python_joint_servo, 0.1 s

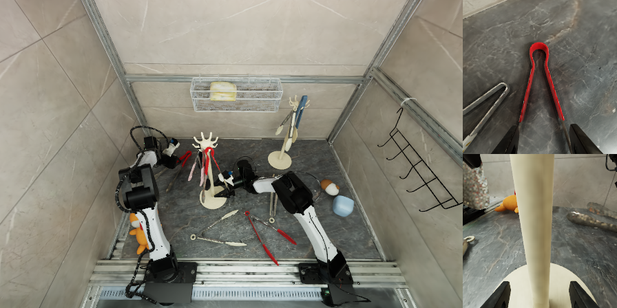R joints 37 145 90 31 -71 -21, 341 150 59, -32 94 -14, 95 32 -2, 58. L joints 17 125 94 -30 28 39, 522 379 67, 54 -33 -78, -50 -87 2, 49. Camera -114 72 885, 64 0 -77, 1 -100 1
right.servo_j([0.647, 2.531, 1.575, 0.542, -1.234, -0.370])
right.gripper.move(0.058)
left.servo_j([0.292, 2.188, 1.636, -0.530, 0.484, 0.681])
left.gripper.move(0.049)

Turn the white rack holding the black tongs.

right.servo_j([0.656, 2.531, 1.571, 0.567, -1.205, -0.358])
left.gripper.move(0.050)
